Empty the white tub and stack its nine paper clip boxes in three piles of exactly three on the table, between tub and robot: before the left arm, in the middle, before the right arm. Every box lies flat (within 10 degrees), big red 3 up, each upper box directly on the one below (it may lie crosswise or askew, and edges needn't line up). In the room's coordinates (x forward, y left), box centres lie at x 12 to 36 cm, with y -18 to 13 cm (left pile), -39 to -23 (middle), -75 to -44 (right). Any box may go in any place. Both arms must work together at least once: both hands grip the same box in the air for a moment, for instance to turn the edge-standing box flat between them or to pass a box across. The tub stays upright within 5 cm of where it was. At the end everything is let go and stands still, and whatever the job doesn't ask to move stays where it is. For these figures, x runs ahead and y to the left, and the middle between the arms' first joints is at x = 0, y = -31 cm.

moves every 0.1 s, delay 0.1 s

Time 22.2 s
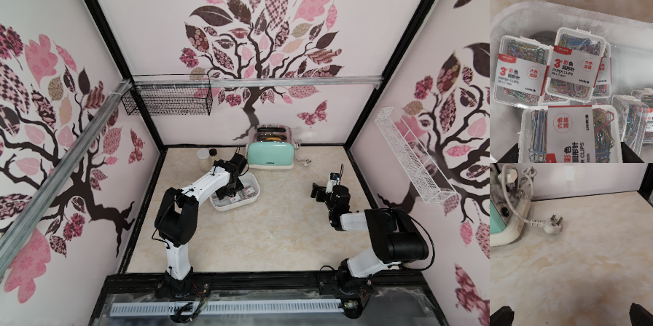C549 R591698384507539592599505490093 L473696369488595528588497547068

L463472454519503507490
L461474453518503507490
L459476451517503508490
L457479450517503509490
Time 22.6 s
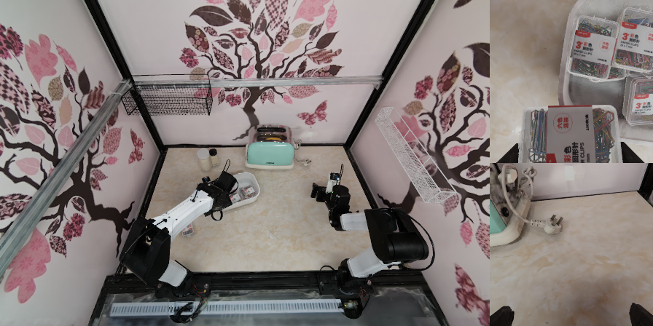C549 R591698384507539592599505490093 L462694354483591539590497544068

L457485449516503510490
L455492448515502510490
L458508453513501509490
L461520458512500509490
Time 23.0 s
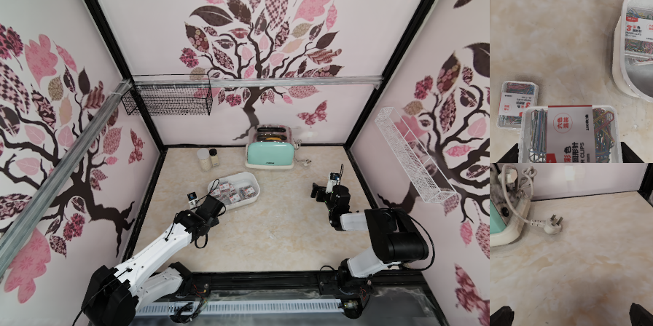C549 R591698384507539592599505490093 L449694338479583552591497541068

L474521471508500506490
L484514482506500504490
L492501494506499501490
L495495498506499500490
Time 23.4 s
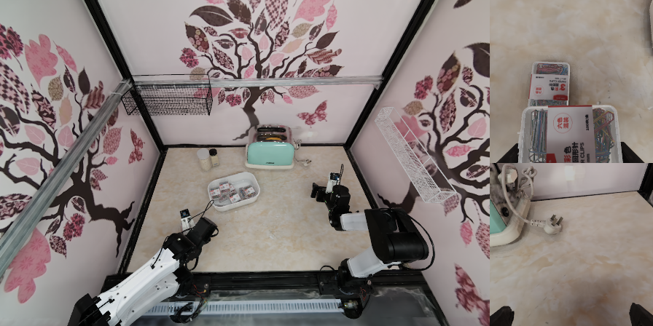C549 R591698384507539592599505490093 L442702328476579556592501538068

L497492500506498499490
L497492501505499499490
L498492500505499499490
L498492500505499499490
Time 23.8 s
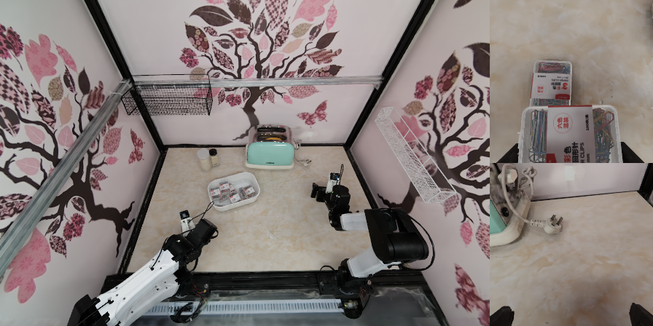C549 R591698384507539592599505490093 L441702328475578557592501538068

L497494500504499500490
L497497499
L497499498
L499500498
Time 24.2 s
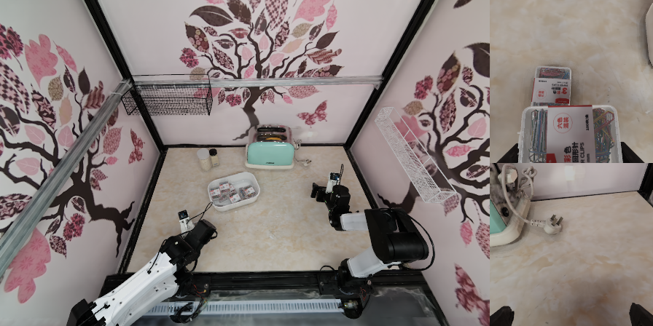C549 R591698384507539592599505490093 L441701328476576560592499539068

hold
hold
hold
hold
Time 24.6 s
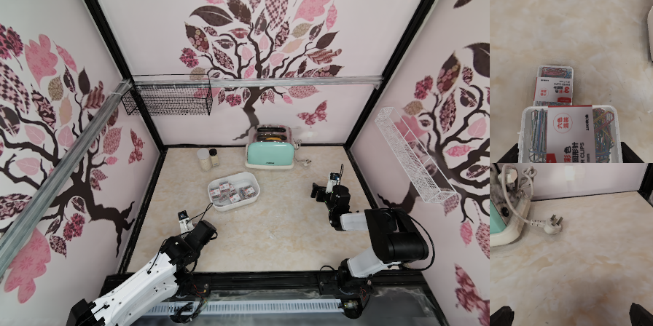C549 R591698384507539592599505490093 L441701328475576560592499539068

L497501503
L495501506499502500490
L489506521500509500490
L488511534501516499490
L490517537501518498490
L498516537503520497490
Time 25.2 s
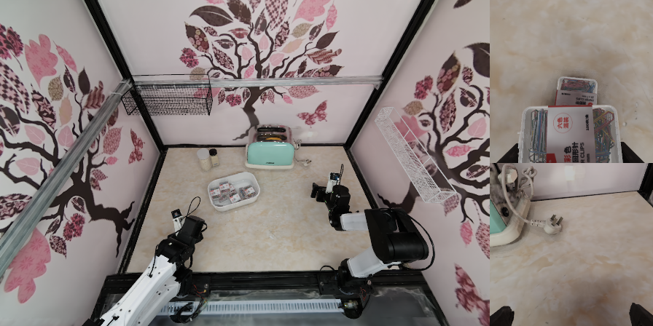C549 R591698384507539592599505490093 L432705331471577557590502544068

L505513528504515496490
L506510518505508496490
L508503513505505497490
L507501509504504497490
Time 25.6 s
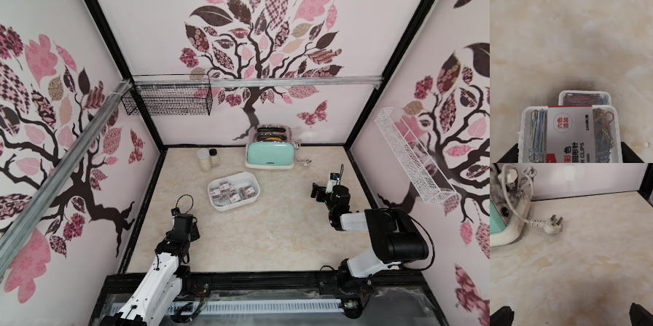C549 R591698384507539592599505490093 L429711335475578557593503538068

L506501507502504497514
L506501505502504497500
L507500505501504497515
L507500505501504497505
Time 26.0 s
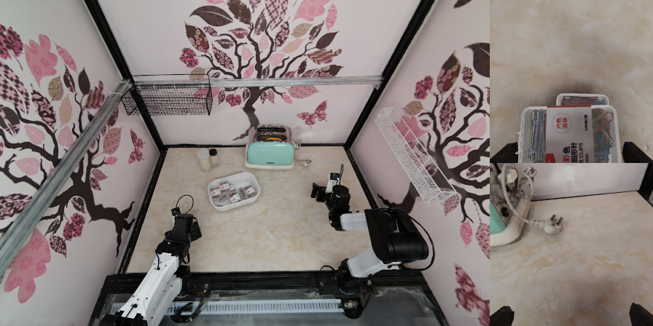C549 R591698384507539592599505490093 L429711335475578558593502537081

L507499506502504497500
L507499506502504497500
L506499505502503498500
L504500503
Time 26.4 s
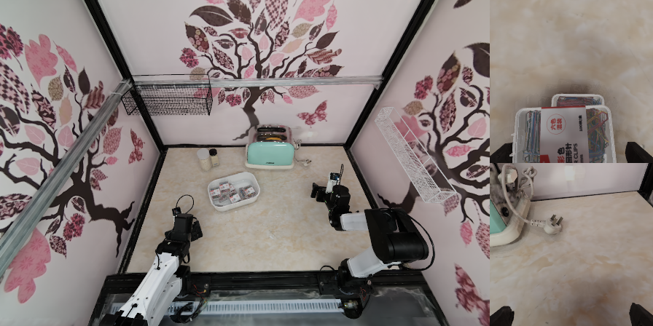C549 R591698384507539592599505490093 L430711336477578559594501535085

L502499502
L501497500
L501486493499500500500
L502475486497500501500
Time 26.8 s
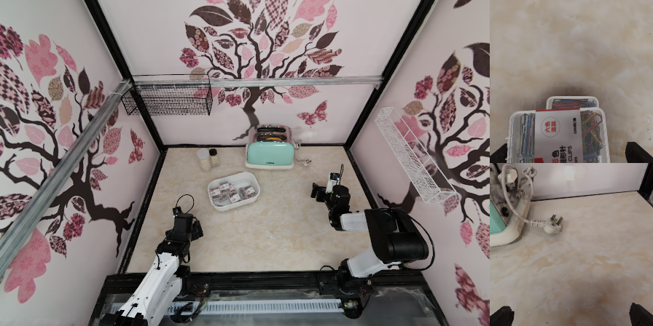C549 R591698384507539592599505490093 L431711336478578559594500534085

L502460479496499501500
L502451474495498502500
L502461482493499504500
L503475491491502506500
